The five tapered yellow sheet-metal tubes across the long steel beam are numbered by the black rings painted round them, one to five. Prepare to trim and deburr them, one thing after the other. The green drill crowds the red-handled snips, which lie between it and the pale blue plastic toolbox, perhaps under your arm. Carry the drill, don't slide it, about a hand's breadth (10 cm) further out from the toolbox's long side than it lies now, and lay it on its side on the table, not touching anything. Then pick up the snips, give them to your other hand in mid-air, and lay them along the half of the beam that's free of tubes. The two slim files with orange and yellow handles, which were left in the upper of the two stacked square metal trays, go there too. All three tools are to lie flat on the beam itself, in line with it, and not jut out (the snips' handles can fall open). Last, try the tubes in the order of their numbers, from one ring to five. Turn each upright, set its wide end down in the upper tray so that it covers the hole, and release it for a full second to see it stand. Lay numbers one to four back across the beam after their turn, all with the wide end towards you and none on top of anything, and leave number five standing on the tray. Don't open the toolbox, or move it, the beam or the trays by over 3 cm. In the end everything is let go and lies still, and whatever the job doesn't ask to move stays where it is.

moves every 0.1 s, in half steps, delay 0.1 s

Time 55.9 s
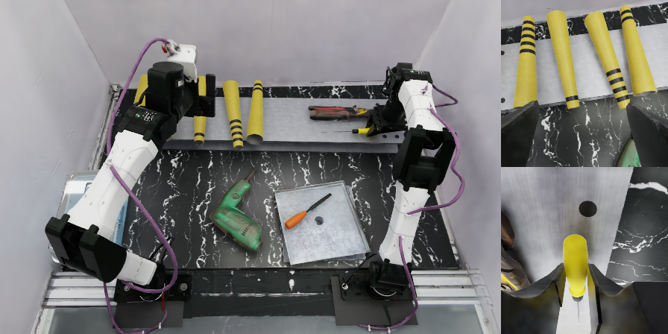C559 R592717410507599509501509400020 L459657397515542589599501483088

R509508505501506502490
R509506505501506502490
R508506503501506502490
R508506503
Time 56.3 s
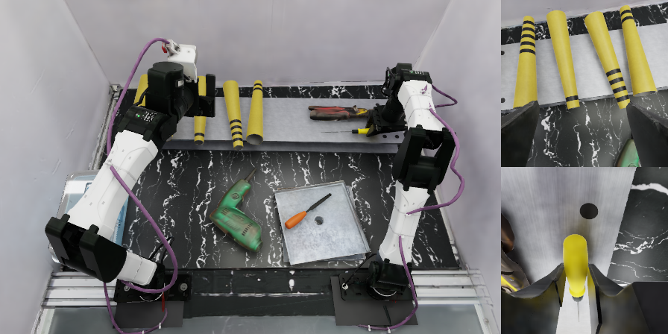C559 R593717410507599509501509400020 L459657397515542589599501483088

R508504503
R505502502
hold
hold
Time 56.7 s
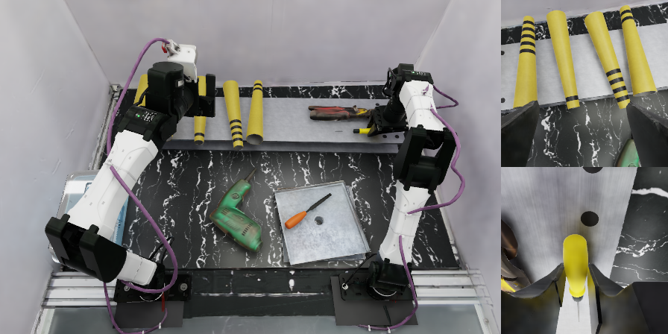C559 R594718411507599509498510400020 L459657397515542589599501483088

R496498500
R496496500
R496498500
R497496499
R496498500
R496498500
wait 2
R498498501500500500520
R500498500500500500520
R500498500500500500519
